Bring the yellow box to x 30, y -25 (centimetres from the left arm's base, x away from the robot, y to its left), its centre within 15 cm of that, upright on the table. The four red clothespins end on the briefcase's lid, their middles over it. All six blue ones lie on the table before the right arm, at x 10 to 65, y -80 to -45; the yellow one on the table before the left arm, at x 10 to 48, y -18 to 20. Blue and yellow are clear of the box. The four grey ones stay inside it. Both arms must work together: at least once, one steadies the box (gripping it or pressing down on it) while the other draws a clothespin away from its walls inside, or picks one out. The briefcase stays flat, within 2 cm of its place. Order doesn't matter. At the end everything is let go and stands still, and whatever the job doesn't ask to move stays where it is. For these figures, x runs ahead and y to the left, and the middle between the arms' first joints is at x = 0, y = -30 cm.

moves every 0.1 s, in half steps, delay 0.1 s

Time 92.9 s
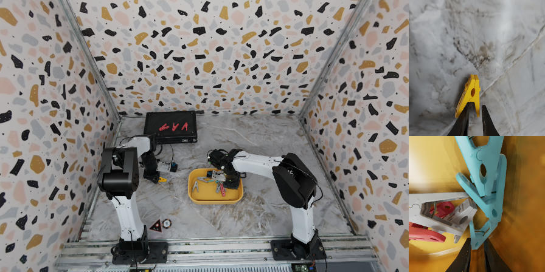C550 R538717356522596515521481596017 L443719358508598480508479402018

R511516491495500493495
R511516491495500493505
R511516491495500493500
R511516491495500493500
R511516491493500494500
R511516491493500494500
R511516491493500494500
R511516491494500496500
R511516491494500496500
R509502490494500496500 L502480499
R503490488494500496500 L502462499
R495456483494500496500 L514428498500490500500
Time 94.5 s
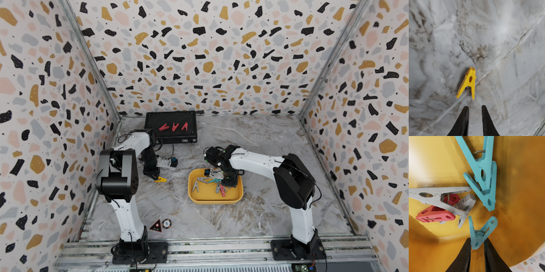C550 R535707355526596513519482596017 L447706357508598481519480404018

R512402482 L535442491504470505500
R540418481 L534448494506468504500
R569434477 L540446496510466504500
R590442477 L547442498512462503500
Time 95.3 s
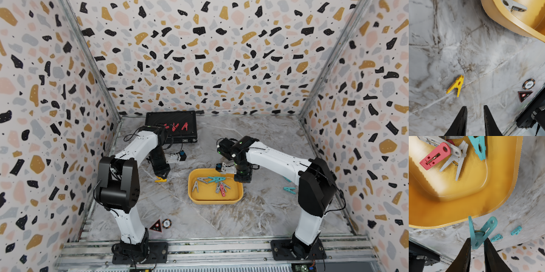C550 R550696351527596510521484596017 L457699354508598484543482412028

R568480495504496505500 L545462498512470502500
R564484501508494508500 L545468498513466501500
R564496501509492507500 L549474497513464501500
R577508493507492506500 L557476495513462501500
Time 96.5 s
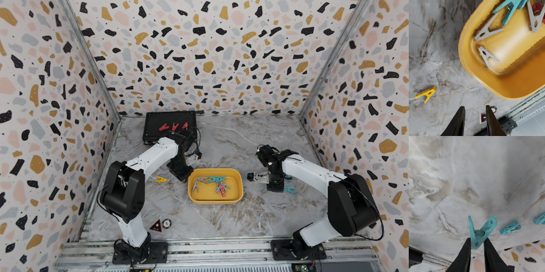C550 R584708346528596508522486596017 L480697348508599492575488435028

R545526509511492506500 L546480502516468497500
R518508516511490506500 L555478503517460499500
R498492520514490507500 L568478502519452498500
R493484518511492506500 L556478504519460498500
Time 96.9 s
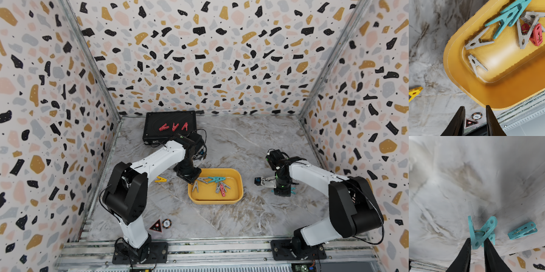C550 R591713346527596508522486597017 L490697344509600495585490448028

R494484511509494507500 L566478507520454496500
R494486507509496505500 L572478511520448496500
R494486507509498505500 L559478516520456496500
R495488504507498506500 L572478515519454494500
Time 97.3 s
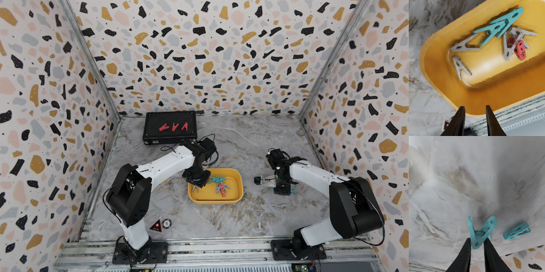C550 R591711347526596512520482596017 L499697341509600500593491463028

R497496499 L578482515519448494500
L562482519517456495500
R498504496 L571488513519458494500
L569492514517460495500
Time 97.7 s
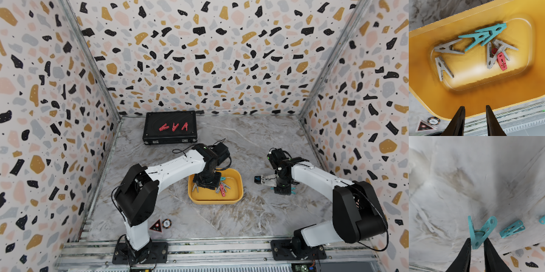C550 R591711347525596513519482596017 L507697340509600503597492477028

L572494515519460494500
L560490518517468493500
L549492518517474493500
L542492521517480493500
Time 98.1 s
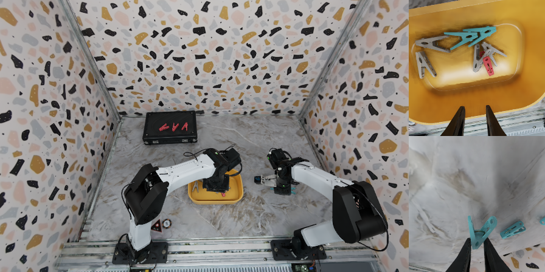C550 R590711347525596513519482596017 L516699338509599506599492492028

L542496521517486495500
L538496518516488496500
L538494518515490494500
L535490520515492494500
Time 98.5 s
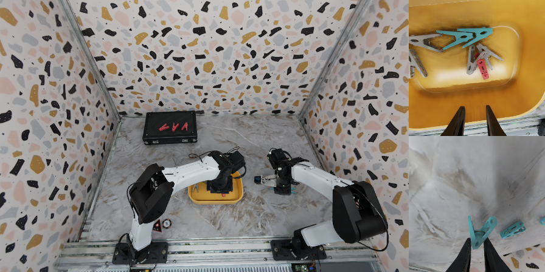C550 R590711347525596513519482596017 L519702338508599507600492495028

L533490521515492494500
L535490520515492494500
L534490518516492496500
L530486520516494496500
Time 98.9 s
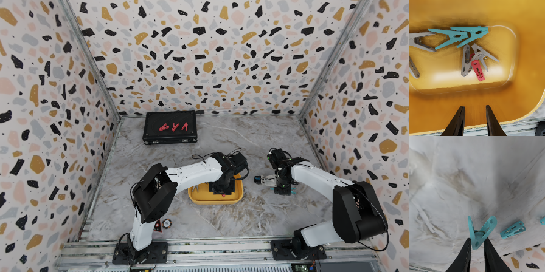C550 R590711347525596513520482596016 L521703337508599507600492497028

L524484520516494496500
L518480523515496494500
L518482521515496494500
L518482521513496495500
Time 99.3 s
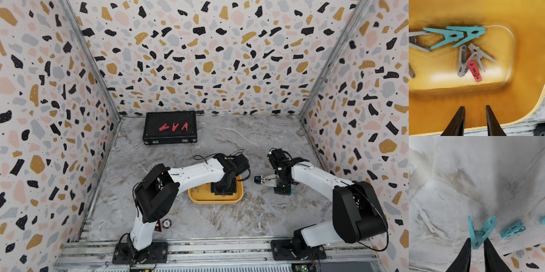C550 R590711347525596513520482596016 L522704338509599508600492497028

L515482520514496496500
L514482518512496497500
L512486512509498496500
L505492507
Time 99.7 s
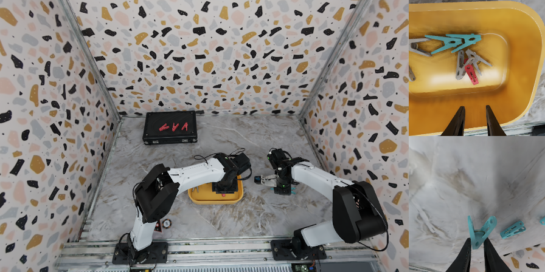C550 R590711347525596513520482596016 L524702340510599513599490498028

hold
hold
hold
hold
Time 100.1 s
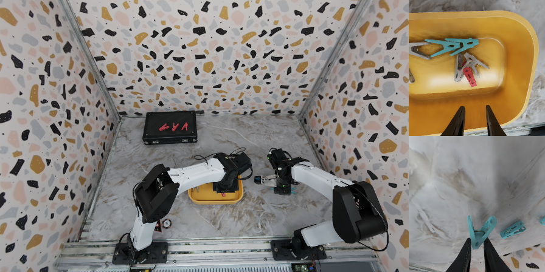C550 R590711347525596513520482596016 L524702340510598514599490499028

hold
hold
hold
hold
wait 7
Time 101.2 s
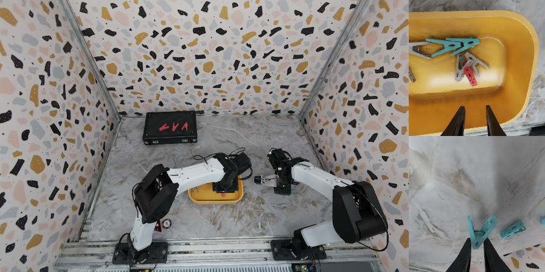C550 R590711347525596513520482596016 L524701340510598514599490498028

hold
R500504500 L498522496493500505500
R500508500 L499542492489500509500
R500516500 L499564494488500514500
R499520498 L501580497489502515500
R500520496 L500572500491500515500
R501520493 L501562502494500511500
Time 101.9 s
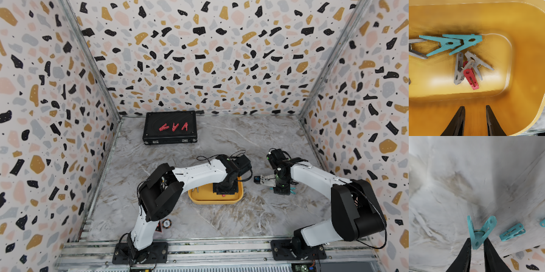C550 R590713348525596513519482596016 L524709340506599510600495499028

R500520496 L502554504495500509500
R502518495 L501550502495500509500
R500520496 L499552503496500510500
R502518495 L498548501496500510500
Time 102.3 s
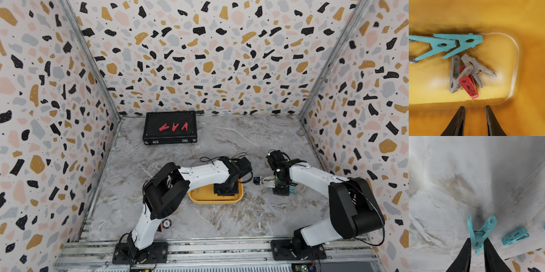C550 R590715348525596514519481596016 L524712340504599510600496499028

R501518493 L496546502498500510500
R501516493 L496542502497500508500
R501514493 L496542502498500510500
R501516493 L494546502496500510500
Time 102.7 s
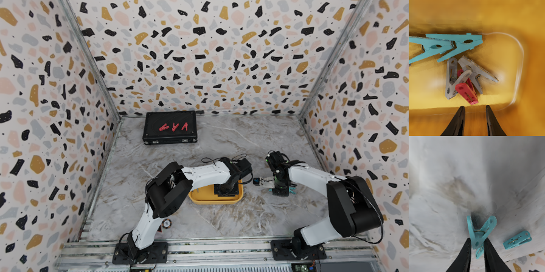C550 R590717348525596514519481596016 L525714341504599510600496499028

R501514493 L494544501496500510500
R501510493 L494538501498502510500
R501508493 L494532502499500507500
R501506493499500498514 L494530501499500507495
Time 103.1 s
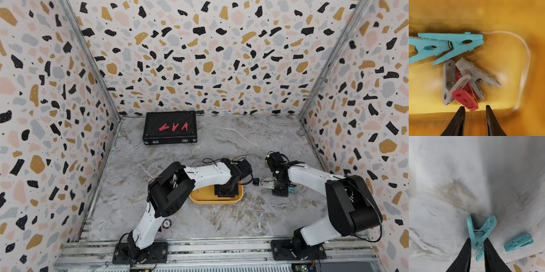C550 R590718348524596514519481596016 L525716341503600509600497499028

R501506491497500499513 L492530501498500510495
R501506491497500499508 L491530499498500510490
R501506491 L491528499498500510490
R501504493 L491524499497500508490
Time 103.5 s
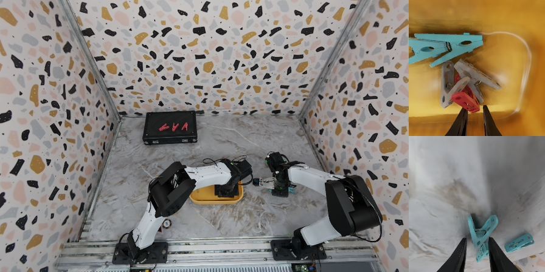C550 R590718347525596513519482596029 L525719341502600508600498499017

R501502497 L496512500500500504492
L498510501499500503493
L498510501499500503494
L498508501499500503495
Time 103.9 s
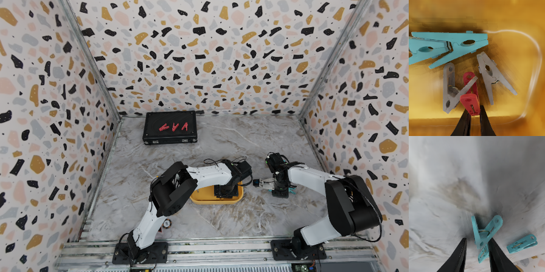C550 R590719347525596513519482596029 L524719341501600508600499499012

L500508500499500503495
L500508500499500503505
L498508501
L498508501
L498508501
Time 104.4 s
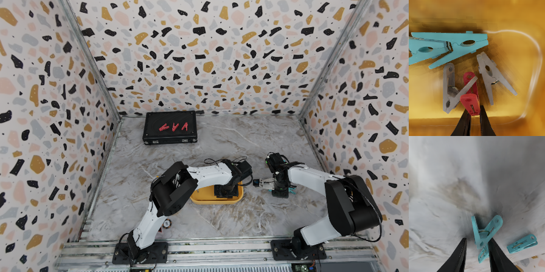C550 R590719347525596513520482596029 L524719341500600508600500499012

L500508500
L500508500
L500508500
L498508501
R498488501 L499502498
R498476501 L503496497
R498448501500500500513 L509492490
R500420504502500499513 L514488483
R500430504504500500507 L517476480
R501452497 L519464479
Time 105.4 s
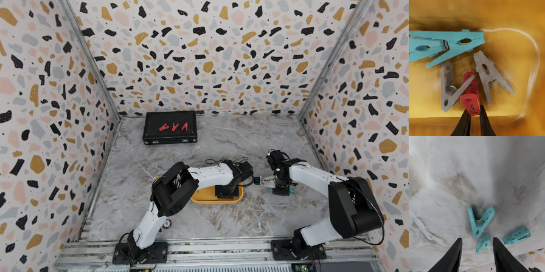C550 R590711349524596514520481596041 L526719339499600509600501498012

R503482488 L513434484
R503490488 L507412491
R502490495 L502402490
R501490497 L499400492
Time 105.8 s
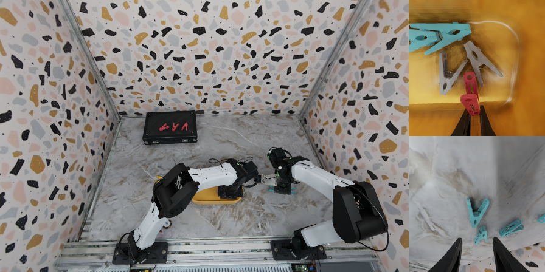C550 R590710347525596512520483596041 L528711338498600508600502498012

R500490500 L495404489
R499490503 L495408489
R500490504 L496414491502498495500
R500494504 L496422491503498492500
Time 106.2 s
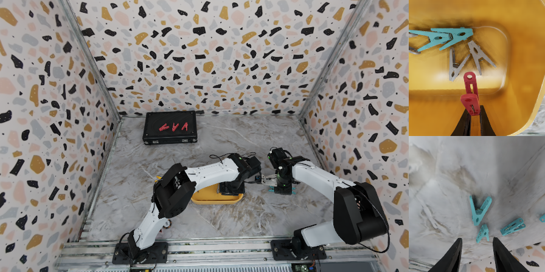C550 R591709347525596512520482596041 L528704338497600507600503498012

R500496504 L497428493503498492500
L497432493503498492500
L502430495505498491500
L502432495505498491500
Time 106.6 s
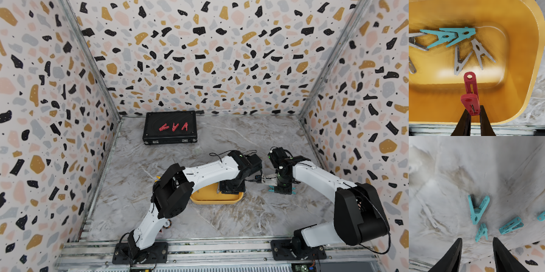C550 R590709347525596513520482596041 L528701338496600507600504498012

L499434494505498491500
L499440494505498491500
L498446494505498491500
L500450496504498490500
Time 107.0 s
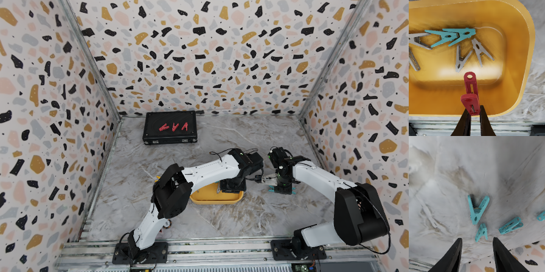C550 R590709347525596513520482596041 L527699337496600506600505498012

L501450497504498490500
L503450497504498490500
L503450497504498490500
L504454498504498490500
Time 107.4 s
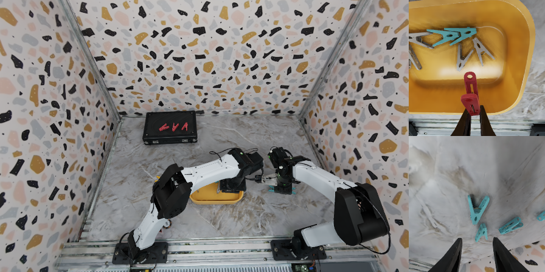C550 R590709347525596513520482596041 L527697337497600507600503498012

L503470497503500492500
L501490497
L501506497
L501510497
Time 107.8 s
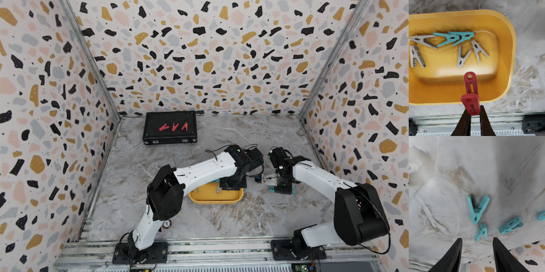C550 R591709347525596513520482596041 L528692337501600509600499498012

L499510498
L499510498
L499510498
L499510498
L499510498
L499510498
L499510498
L497508499
L497508499
L499508498
L500506500
L500504500
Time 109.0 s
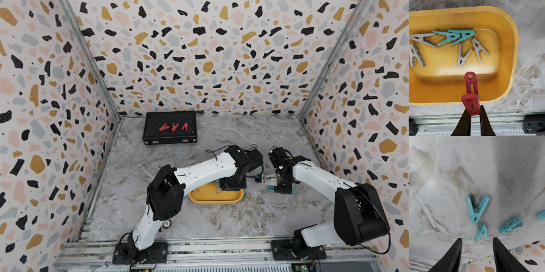C550 R591709347525596513520482596041 L527692337500600508600500498012

hold
hold
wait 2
R486486502499496503500 L478498520503500501500
R473470503498492505500 L456498540506500499500
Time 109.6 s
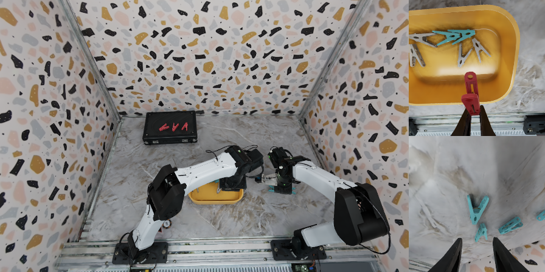C550 R590708347525596513520481596041 L527693337500600508600501498012

R470470502496492506500 L454496541506500499500
R465468493493490509500 L444482558512500497500
R461472484491488508500 L446462567518502492500
R454466483489486511500 L439458572520504491500
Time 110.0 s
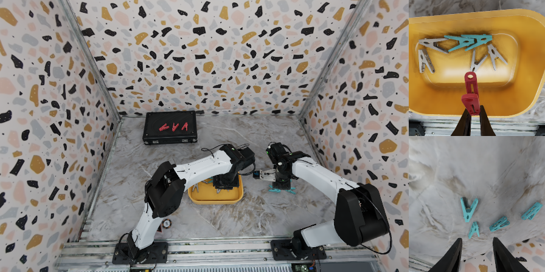C550 R585701350522596517515480597041 L517697344496600507600504499012

R460474482491488510500 L450460561518502492500
R458478483489488511495 L448466561519504494500
R453482481489488511495 L447470564520504496500
R442478486490486513490 L436470570520504496500
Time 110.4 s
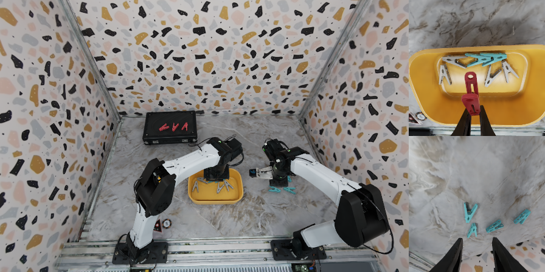C550 R579697350517597517510481598037 L510696350497599510600503499012

R451486488492488512490 L447466564520502496500
R451496486489490511490 L447464564520504496500
R448506485487490510490 L445464565520506496500
R436506488488488512492 L436466569520506496500
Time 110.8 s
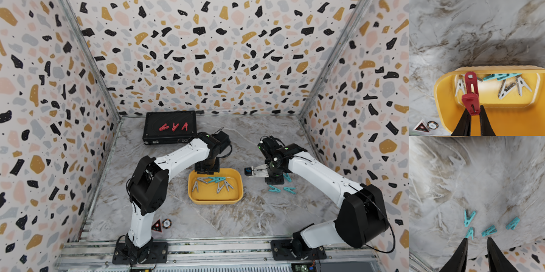C550 R571694351511598518502482598020 L500696360497599514600503499012

R448506490489492511500 L445468560520504496500
R448508490491492510500 L445466560521504498500
R443508489491492510500 L445466565521504498500
R433510491492488512500 L436464570523504497500
